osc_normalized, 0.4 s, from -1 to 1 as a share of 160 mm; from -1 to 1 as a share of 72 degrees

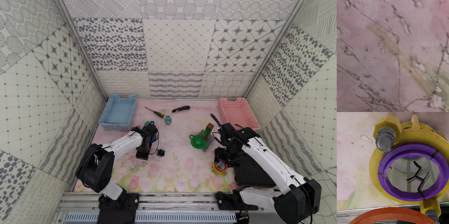R 150 -222 147, -12 11 -99, -19 -98 -8, 66. L 235 196 54, 5 7 -100, -98 17 -4, 51. Camera -112 59 886, 63 0 -77, 1 -100 1

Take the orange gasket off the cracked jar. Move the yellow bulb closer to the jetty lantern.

[-0.106, 0.227, 0.052, 0.012, -0.053, 0.227, -0.29, 0.010, -0.135, 0.041, -0.208, -0.006, 0.053, 0.04]
